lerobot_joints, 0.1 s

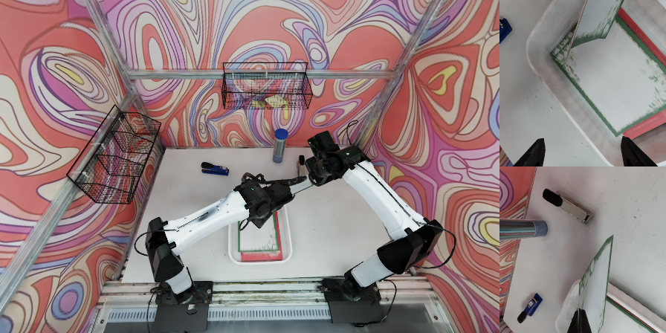R joints 25 91 97 -68 13 88, 354 -181 261, 51 0 -86, -79 -40 -46, 1. L joints -61 95 94 -80 -25 -15, 222 53 215, 43 8 -90, -60 -71 -35, 63. Camera -123 64 882, 64 0 -77, -1 -100 0
{"right_j1.pos": 25.3, "right_j2.pos": 91.2, "right_j3.pos": 96.9, "right_j4.pos": -68.4, "right_j5.pos": 12.6, "right_j6.pos": 88.1, "right_grip.pos": 1, "left_j1.pos": -60.6, "left_j2.pos": 95.5, "left_j3.pos": 94.3, "left_j4.pos": -79.9, "left_j5.pos": -24.9, "left_j6.pos": -15.1, "left_grip.pos": 69}

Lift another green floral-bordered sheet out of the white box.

{"right_j1.pos": 18.4, "right_j2.pos": 90.5, "right_j3.pos": 96.4, "right_j4.pos": -71.4, "right_j5.pos": 6.5, "right_j6.pos": 83.4, "right_grip.pos": 0, "left_j1.pos": -58.5, "left_j2.pos": 96.6, "left_j3.pos": 90.2, "left_j4.pos": -80.8, "left_j5.pos": -19.1, "left_j6.pos": -28.5, "left_grip.pos": 72}
